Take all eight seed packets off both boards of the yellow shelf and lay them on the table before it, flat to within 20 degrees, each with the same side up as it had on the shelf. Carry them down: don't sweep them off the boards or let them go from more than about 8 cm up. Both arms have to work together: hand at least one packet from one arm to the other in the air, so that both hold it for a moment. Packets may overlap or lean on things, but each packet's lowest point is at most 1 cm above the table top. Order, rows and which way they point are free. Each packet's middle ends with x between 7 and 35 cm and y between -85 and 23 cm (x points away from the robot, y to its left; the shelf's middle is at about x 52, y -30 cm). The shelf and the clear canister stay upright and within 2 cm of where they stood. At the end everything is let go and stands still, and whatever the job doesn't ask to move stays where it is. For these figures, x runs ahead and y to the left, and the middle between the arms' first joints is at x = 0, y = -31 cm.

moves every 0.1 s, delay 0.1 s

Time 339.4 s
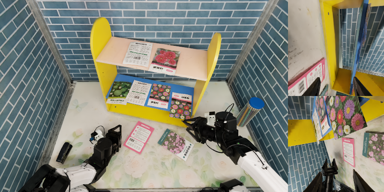C550 R548665353439548563535588468050 L470694362524525594507403524055

R485442531503542505505 L483445553527493493500
R487441530506543506505 L486455548523495495500
R489441527510544506500 L494465534517498497500
R491439525514545506500 L498474524512499499500
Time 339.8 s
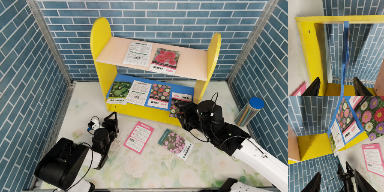C550 R535643361462539584518592465054 L465687378516509598501400509056

R491441520517545506500 L501478513509500499500
R492442516519546505500 L500481508508500499500
R491447515519543503500 L499484506507500500500
R489451514518540503500 L499485506506500500500
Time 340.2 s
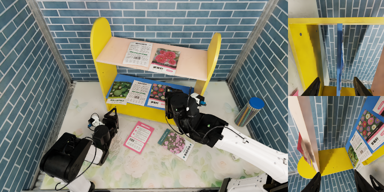C550 R525627367490524596506597476054 L465686379517507598500400507056

R495468513513528502500 L499486505506500500500
R499482510508517502500 L499486505506500500500
R506493504504510501500 L499487505505500500500
R505494501502506501500 L500491503503500500500
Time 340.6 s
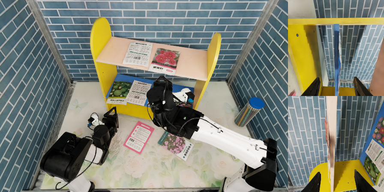C550 R521620371509515599501599485054 L465684380517503599500400503056

R503496499501504500500 L500495502
R502499499501503499500
R501502499
R501503499
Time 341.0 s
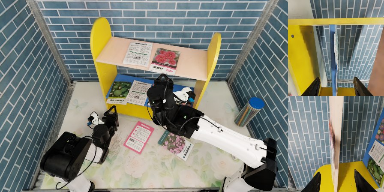C550 R522618371511513599499599487054 L465683381517502599501400502056

R500504500
R500504500
R500503500
R500502500
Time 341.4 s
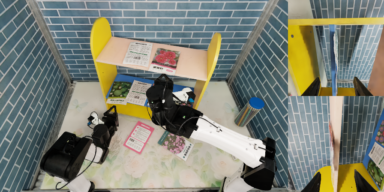C550 R522618371513513598500599487054 L465682381517502599500400502056

R499502499
R499502499
R499502500
R499502500
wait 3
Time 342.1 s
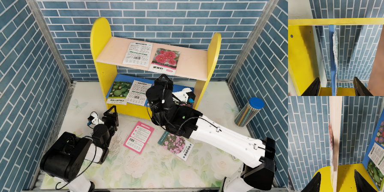C550 R523619371513513598500599487054 L465682381517502599500400502056

hold
hold
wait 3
R499499513500498501500 L501500507
R497499526500497501500 L502500514
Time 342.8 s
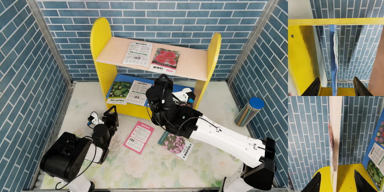C550 R522619371512513598501599487054 L465682381517502599500400502056

R499501541500497501496 L502502520
R502500550 L502509521
R503498543502498503489 L502513519496501501500
R502496533502498503491 L503512517497501501500
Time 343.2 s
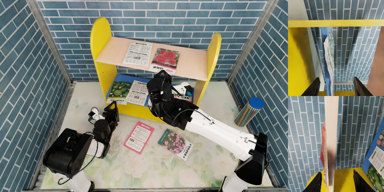C550 R524623386514514598502599485045 L465680389516499599500400499056

R500497519503498504490 L504511515497501501500
R500504512502498502495 L504512514497501501500
R500511508 L503512511497500501489
R500518506 L503512510497500501489
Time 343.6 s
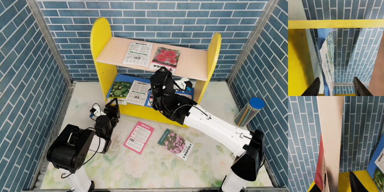C550 R524622389513511599498599489038 L466679392516499599500400499051

R502523502498500498500 L502513507497500501483
R503528500495500496500 L502513506497500501489
R502527493493500494500 L501513505496500501480
R500527485492500492500 L501512505497500501485
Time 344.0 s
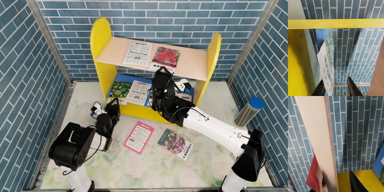C550 R524622389512507599492600494038 L466680394516499599500400499028

R500523481492501491500 L501511504497500501480
R497519478492501491500 L501511503497500501487
R495508481496500491500 L501510502497500501485
R496497483500499491500 L500510501497500501491
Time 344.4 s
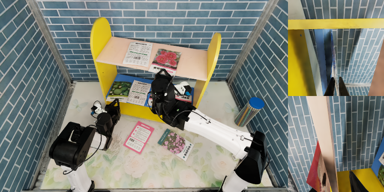C550 R523622384513507599493600494038 L467680395516500599500400500005

R497492488502499492493 L500508501497500501495
R499487491505499493493 L500507501497500501500
R501485495505499495477 L500501500
R503483497504499497481 L500494498
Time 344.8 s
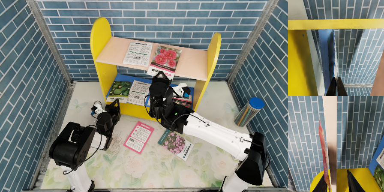C550 R521621382513503599501600496023 L466681395516502599500400502004

R505484497502500499478 L500487496
R505487498501500499487 L499483495
R505492499 L499483493501500500496
R504494500498500497500 L500485493
